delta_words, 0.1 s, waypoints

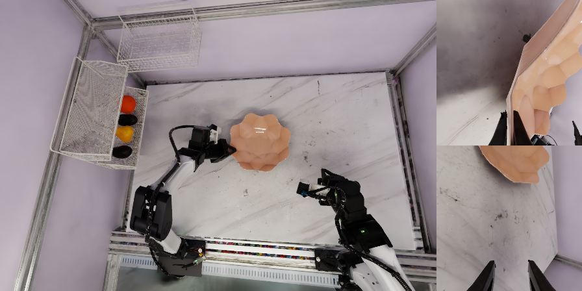R 223 843 123, -15 68 72, 20 -69 69, 36. L -92 926 251, 69 70 18, 67 -72 19, 4. Camera 977, -16 95 28, 99 16 0

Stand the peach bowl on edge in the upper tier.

R down 1 tipaway 0 open 1 L up 4 cw 1 close 4
